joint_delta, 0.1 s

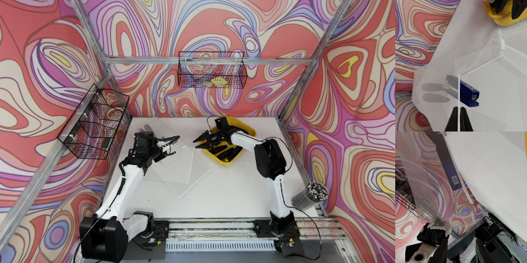R joints 28 129 97 -13 -66 81, 396 73 144, -16 94 -29, -51 -33 -79, 33. L joints -7 64 52 -27 8 55, 339 242 209, 74 -23 -63, -65 -50 -58, 1. Camera -137 73 892, 64 -1 -77, -1 -100 0

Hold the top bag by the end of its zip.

R524452456593527538499 L500500500500500500499
